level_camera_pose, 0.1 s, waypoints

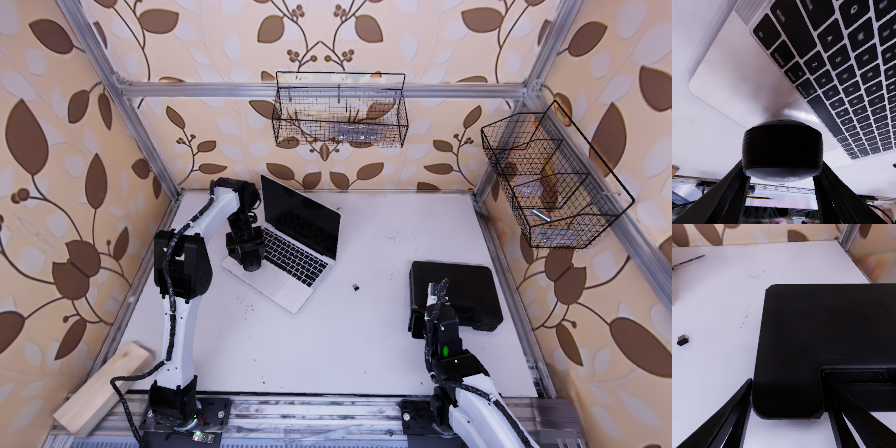R 239 822 370, 8 58 81, 99 0 -10, 67. L -262 816 535, 6 98 -21, 96 1 28, 57. Camera 888, -1 77 63, 100 1 0
R560705342508558581599500490067 L435704384506598479596501528057

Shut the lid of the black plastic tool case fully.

R560706342509559580599500489088 L435704384506598479596501528016
